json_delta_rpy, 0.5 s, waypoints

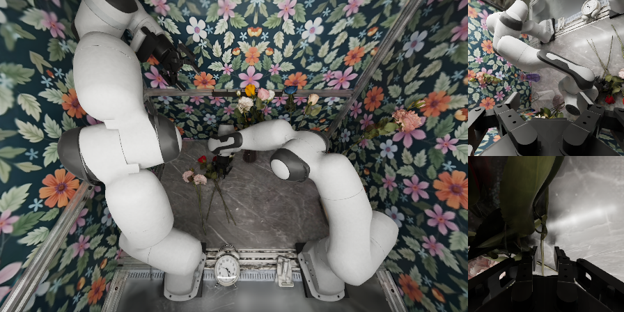R 435 164 28, -45 13 -88, -33 -94 3, 26. L 492 240 604, -31 -64 -70, 0 74 -68, 85. Camera -91 84 916, 61 0 -79, 0 -100 0

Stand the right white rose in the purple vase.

{"right": {"position": {"x": 2.7, "y": 5.1, "z": -1.9}, "rotation": {"roll": 1.2, "pitch": -1.0, "yaw": -0.8}}, "left": {"position": {"x": -0.1, "y": 0.0, "z": 0.0}, "rotation": {"roll": -0.1, "pitch": 0.0, "yaw": 0.0}}}
